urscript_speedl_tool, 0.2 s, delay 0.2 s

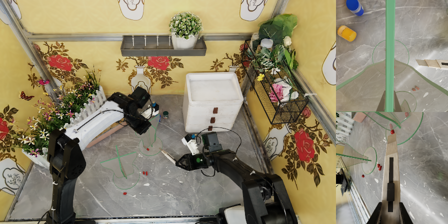R 57 801 378, -75 64 16, 64 65 41, 25. L -106 736 509, 21 96 16, 70 -4 -71, 5. Camera 894, 0 76 64, 100 -1 0

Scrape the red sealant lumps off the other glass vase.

speedl(in_tool([0.000, 0.000, 0.000, 0.00, 0.00, 0.00]), a=5) # right
rq_move(255) # right
speedl(in_tool([-0.002, 0.015, 0.003, 0.21, -0.01, -0.66]), a=5) # left
rq_move(255) # left
